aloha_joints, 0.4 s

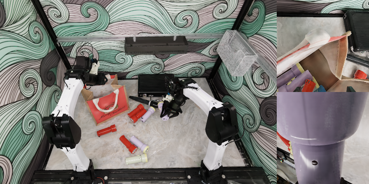R joints 19 107 91 -78 -31 15, 284 -112 147, -21 46 -86, 1 -88 -48, 38. L joints -1 102 105 -53 16 -3, 467 254 269, 62 -28 -73, -14 -96 25, 51. Camera -161 25 879, 66 2 -75, -1 -100 -3
[-0.010, 1.782, 1.838, -0.931, 0.276, -0.061, 0.54, 0.336, 1.862, 1.593, -1.370, -0.539, 0.259, 0.40]

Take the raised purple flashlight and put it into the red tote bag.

[0.017, 1.568, 1.697, -0.977, 0.420, -0.205, 0.56, 0.367, 1.897, 1.641, -1.362, -0.735, 0.122, 0.19]
